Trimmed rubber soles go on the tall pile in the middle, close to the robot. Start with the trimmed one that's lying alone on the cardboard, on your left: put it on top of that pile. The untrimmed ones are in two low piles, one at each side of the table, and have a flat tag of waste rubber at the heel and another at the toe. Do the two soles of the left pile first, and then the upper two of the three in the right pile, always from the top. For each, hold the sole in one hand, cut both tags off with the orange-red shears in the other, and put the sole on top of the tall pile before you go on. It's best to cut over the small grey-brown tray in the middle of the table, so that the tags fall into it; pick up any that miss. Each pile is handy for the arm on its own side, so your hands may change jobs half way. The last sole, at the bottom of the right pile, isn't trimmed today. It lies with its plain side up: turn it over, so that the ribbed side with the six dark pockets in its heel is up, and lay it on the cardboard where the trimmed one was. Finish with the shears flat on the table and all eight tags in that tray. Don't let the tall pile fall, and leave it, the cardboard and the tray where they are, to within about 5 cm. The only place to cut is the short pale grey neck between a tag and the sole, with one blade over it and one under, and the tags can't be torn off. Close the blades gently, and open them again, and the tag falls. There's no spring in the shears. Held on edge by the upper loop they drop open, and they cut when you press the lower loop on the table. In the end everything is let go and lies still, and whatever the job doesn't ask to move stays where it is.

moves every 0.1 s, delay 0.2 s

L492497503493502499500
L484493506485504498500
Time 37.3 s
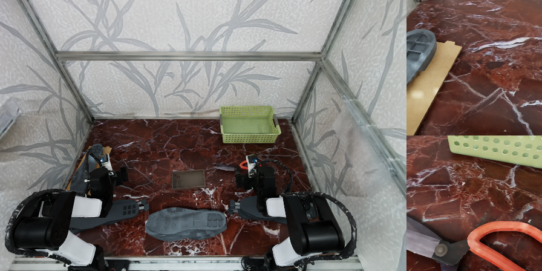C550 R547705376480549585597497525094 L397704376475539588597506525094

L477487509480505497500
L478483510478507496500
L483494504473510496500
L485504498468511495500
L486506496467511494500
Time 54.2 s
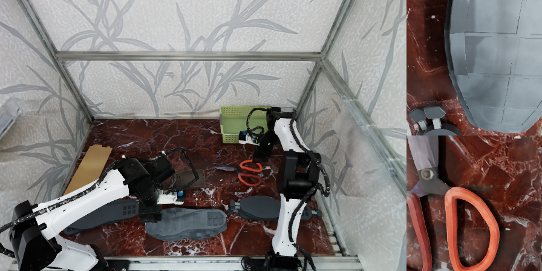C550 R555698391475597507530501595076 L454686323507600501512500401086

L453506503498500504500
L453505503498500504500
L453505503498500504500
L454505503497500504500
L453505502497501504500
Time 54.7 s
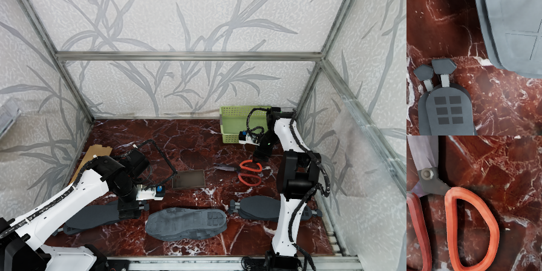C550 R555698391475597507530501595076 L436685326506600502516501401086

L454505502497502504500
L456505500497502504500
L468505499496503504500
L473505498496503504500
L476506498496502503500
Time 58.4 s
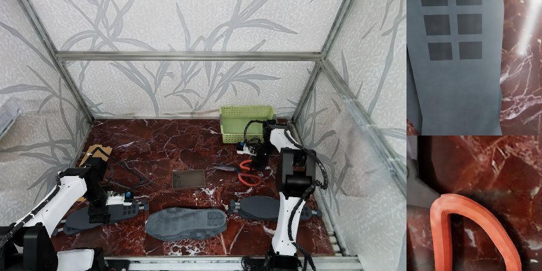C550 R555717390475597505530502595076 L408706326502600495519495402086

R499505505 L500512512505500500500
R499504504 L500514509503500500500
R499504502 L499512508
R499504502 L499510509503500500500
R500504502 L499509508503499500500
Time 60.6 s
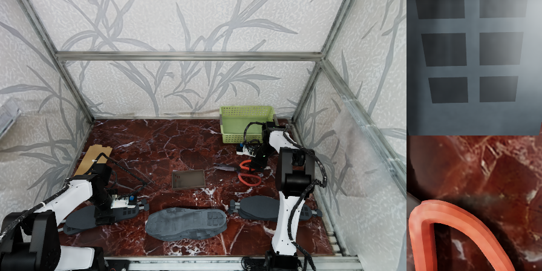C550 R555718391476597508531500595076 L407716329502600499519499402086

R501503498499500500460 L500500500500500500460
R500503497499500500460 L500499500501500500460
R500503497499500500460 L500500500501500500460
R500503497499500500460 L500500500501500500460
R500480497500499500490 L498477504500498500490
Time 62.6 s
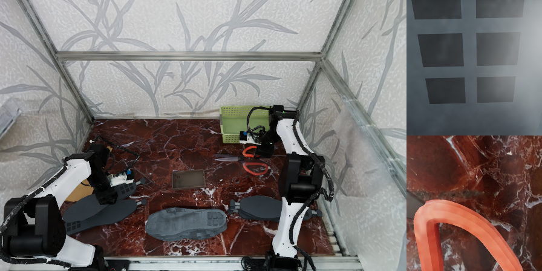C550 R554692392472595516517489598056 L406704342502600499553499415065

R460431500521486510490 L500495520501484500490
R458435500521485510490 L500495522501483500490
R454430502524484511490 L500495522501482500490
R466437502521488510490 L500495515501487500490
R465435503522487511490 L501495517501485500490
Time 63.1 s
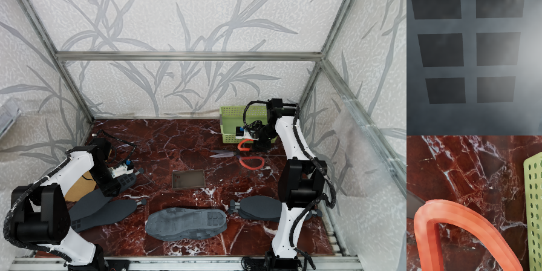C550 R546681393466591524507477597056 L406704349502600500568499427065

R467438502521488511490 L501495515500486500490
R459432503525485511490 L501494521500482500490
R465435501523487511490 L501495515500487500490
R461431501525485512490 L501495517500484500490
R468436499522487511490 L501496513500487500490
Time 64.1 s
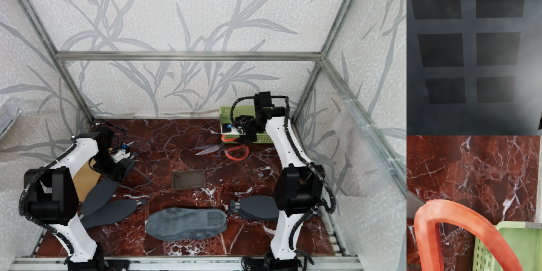C550 R525667396449577538487450586056 L405703365501600502592500461065

R455439501532480514490 L501495524500475500490
R450439499534477515490 L502496525500473500490
R461438498530481513490 L502496516500480500490
R464438499532481514490 L503497513499480500490
R464439499534481514490 L504497512499478499490
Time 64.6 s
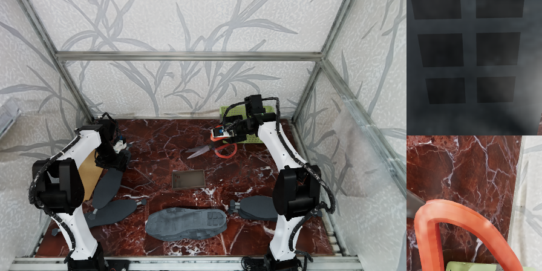C550 R513667398437566540478435573056 L404703374500600503599500488065

R459445498535478515490 L505497515499475499490
R455445497537476515490 L506497515500473500490
R455443499539475516490 L508497512499472499490
R456446500539475516490 L509498510499472499490
R457450500538476516490 L510498508499472499490
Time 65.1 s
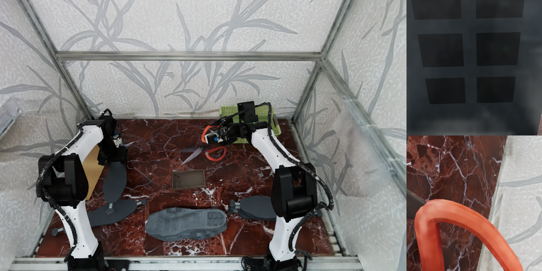C550 R502668398424551541474419552056 L404703379500600503598500518065

R457455500537476515490 L510499506499472499490
R457458498536475514490 L511499506499472499490
R458457497537475514490 L511499506499472499490
R463466495537475514490 L511499506500472500490
R467474494538476515490 L510499505499472499490
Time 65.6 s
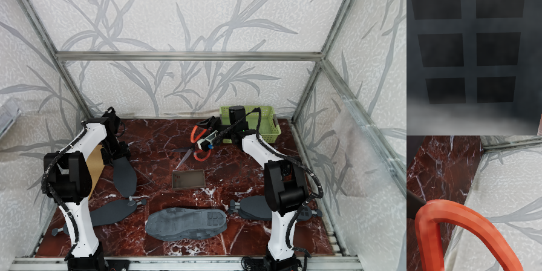C550 R489671401412532534475406524056 L406704382499600502586500550065

R477469493532480513490 L509498504499479499490
R485476491528483511490 L508498504500482499490
R490479490526485510490 L508498503500484500490
R492484490526486510490 L509498503499484500490
R493486491523488508490 L508498503499487499490
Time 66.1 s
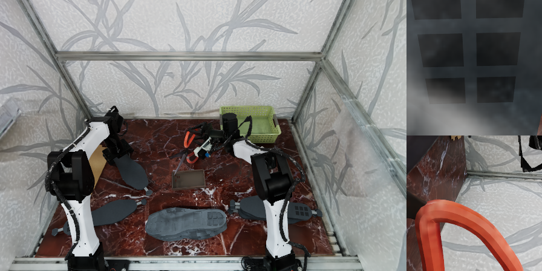C550 R482680401405518524481402501056 L408704384499600502569499572065

R496491496521492506490 L508499503499488499490
R498493499518495505490 L507498502499489499490
R499494501517497504490 L507498502499490499490
R498492501515498503490 L508498502499492499490
R499488503514499503490 L507498501499493499490
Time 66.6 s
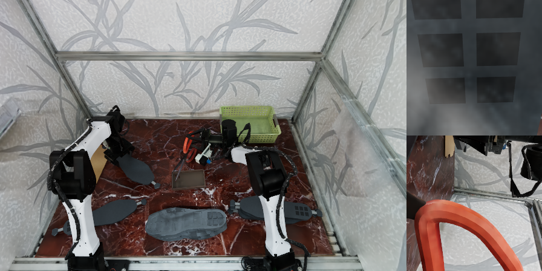C550 R481686398401510514488401491056 L409705385498600502557499582065

R500488504513500502490 L508498500499494499490
R500488504512500502490 L507498500499495499490
R500486504512500502490 L507498500499496499490
R500482504511500502490 L509499502499490499490
R500479504511500503490 L510499504499483499490
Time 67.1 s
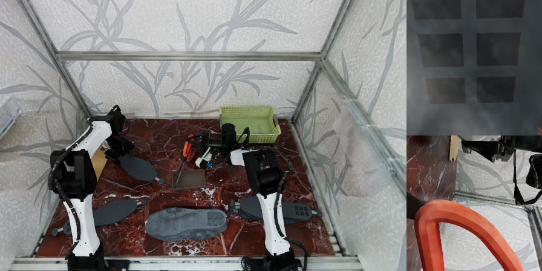C550 R480690397401509513489402487056 L409705386498600502549499587065

R500477503510500503490 L510499503499486499490
R500476503510500503490 L509498501499491499490
R500475503510500503490 L507498499499496499490
R500476503509500502490 L506498499
R500478502508499502490 L506498499
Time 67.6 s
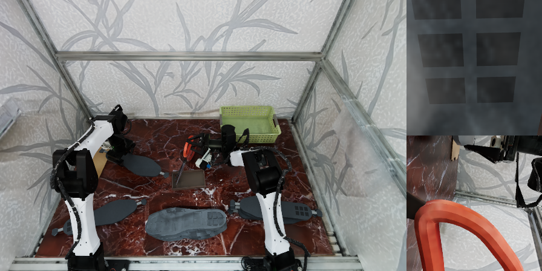C550 R480691397401509514489402485056 L410705387498600502537499593065

R500480502507499502490 L506498499
R500480502506499502490 L505498499
R500482502505499501490 L504498499
R500484501504499501490
R501487500
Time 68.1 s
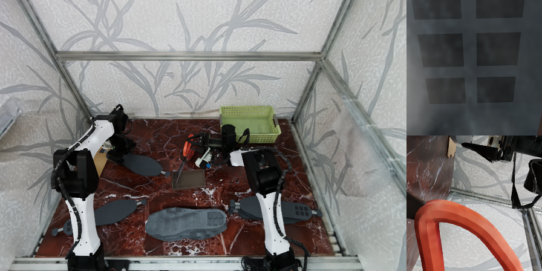C550 R480689398401507514490403480056 L411705387498600502536499593065

R501492499
R500497499
R500501498
R499503498
R500503498
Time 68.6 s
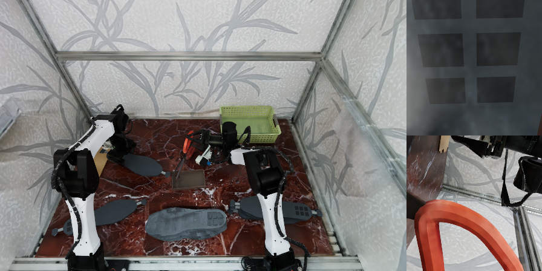C550 R480685399401506514491403476056 L411705387498600501536500593065

R500503499
R500503499
R500503499
R500503499
R500503500
R500502500
R500502500
R500502500
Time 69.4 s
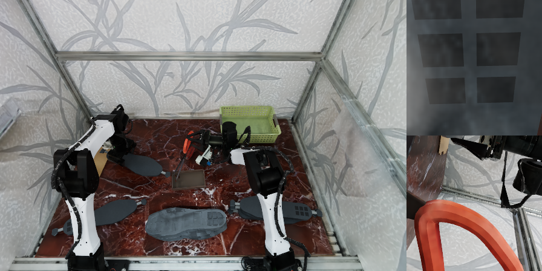C550 R480685398401506513491403476056 L411705387498600501536500593065

hold
L515500501
L529500502
L539500506
L539501507
L525502505
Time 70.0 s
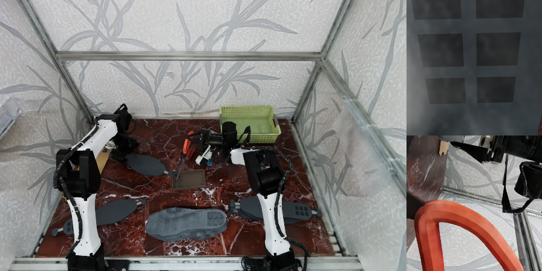C550 R480685398401506513491403477056 L419704388498600502538499592065

R501504502496501501490 L513502504498496501490
R501506504492501503490 L509502503498496501490
R502510506488501504490 L504503503498497501490
R503514508487501505490 L501504500
R503518509489500505490 L500504497
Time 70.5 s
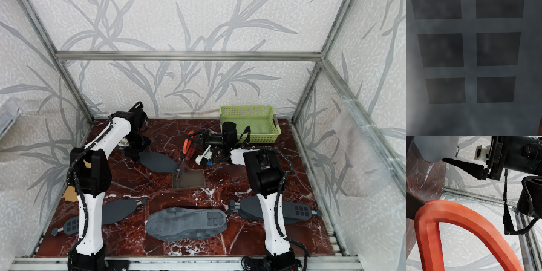C550 R480685398401505513493402483056 L427705392499600503537498593065

R502521508489500505490 L499504497
R502521508490500505490 L498505498
R502519507492501503490 L498505499
R501518507495502502490 L498505501
R501518506497502501490 L498506501
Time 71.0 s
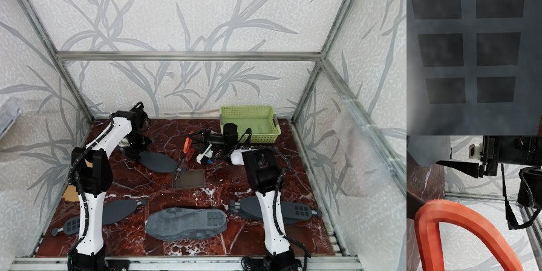C550 R481686400401502511498400494056 L428705391500600500537500593065

R501519506497502501490 L498506502
R501519506498503501490 L498507501
R501519506498503500490 L497507500
R501519506498503500490 L497507500
R501519506498503500490 L497506501
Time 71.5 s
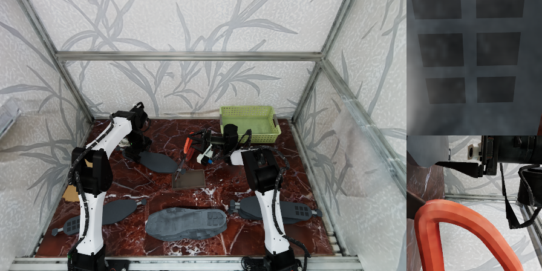C550 R481687400401500510499400496056 L428705390500600500537500593065

R501519507498503500490 L497506501
R501520507498503500490 L497506501
R501518506498503500490 L497505501
R501515505498503499490 L498503501
R501512504499503499490 L498501500
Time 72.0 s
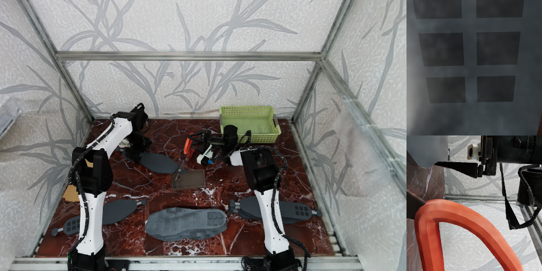C550 R481689400401500510500400497056 L428707391499600500536500593065

R501512504499503499490
R501512504499503499490
R501512504498503499490
R501511504
R501511503 L499500499
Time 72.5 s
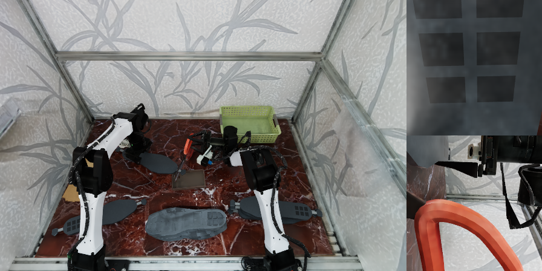C550 R481689400401500511500400496056 L428707391498600500536500593065

R501511503
R501510503
R501510503
R501510503
R501510503
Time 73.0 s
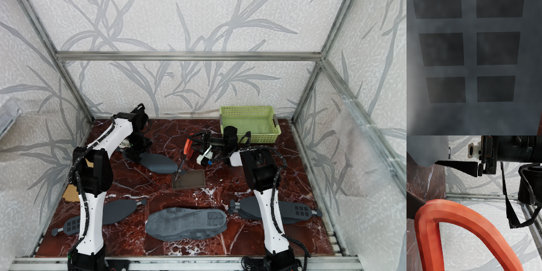C550 R481690400401500511500400496056 L427707391498600501536500593065

R501510503
R501508501
R501497498 L502498500
R500486496503497501490 L502498499
R500486496503497501490 L502498499
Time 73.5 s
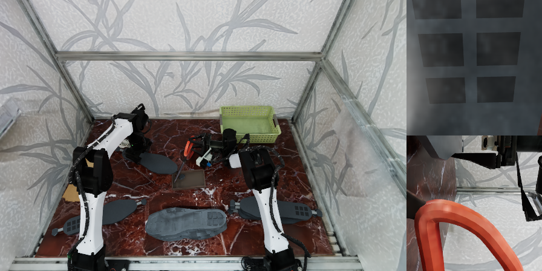C550 R481696402401502515498400500056 L427707391497600501536500593065

R500486496503497501490 L501498499
R500486497503498501490 L501498500
R500487497503498501490 L502498500
R500487497503498501490 L502498500
R500487497503498501490 L502498500
R499488497503498501490
R498491496502498501490
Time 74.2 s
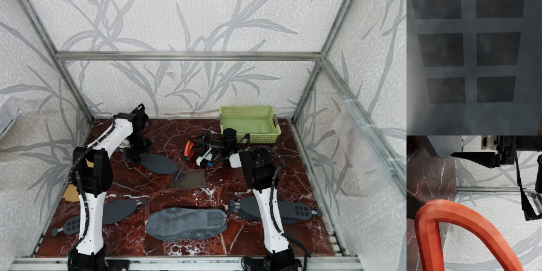C550 R482695402401502515498400500056 L427707391497600500536500593065

R497496496
R498499497
R498500498
R498500498
R498500499
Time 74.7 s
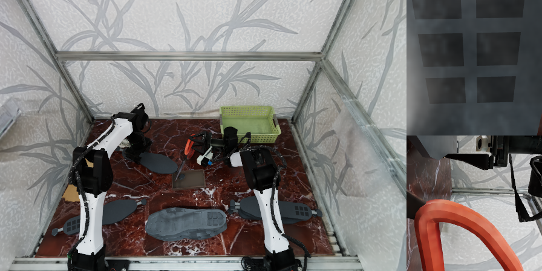C550 R482693402401501514498400498056 L427707391498600501536500593065

hold
hold
R499491498505500498490 L492496502500504500490
R498482495510500496490 L485492503500509500490
R505471496514500495490 L486492501500514500490
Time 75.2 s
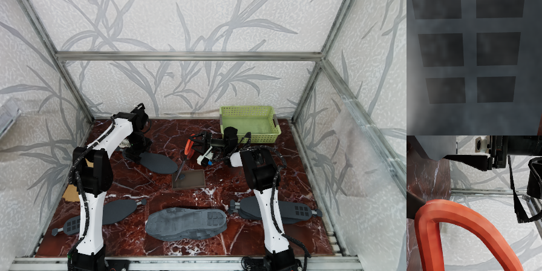C550 R482692402401501514499400497056 L427707391498600501536500593065

R512464498516500494490 L487495498500517500490
R515482498512501495490 L491498495499519500490
R515505496508500495490 L495499493500521500490
R513519499502501496490 L496499493500538501490
R508522501499501496490 L496497495500554501490
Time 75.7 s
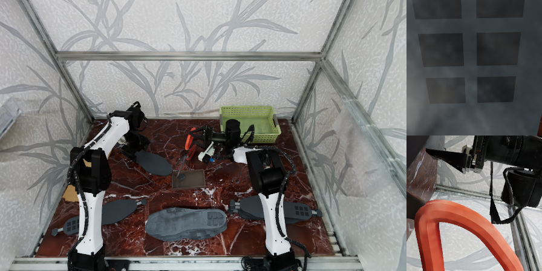C550 R484680399401502513495402478056 L424706392499600501554500584065

R507519504498502497490 L497492500503568500490
R507517506497503497490 L497491501503574500490
R507517507497504497490 L497491501503578500490
R507517507496504497490 L497491501503580500490
R507515507496504498490 L497491501503581500490
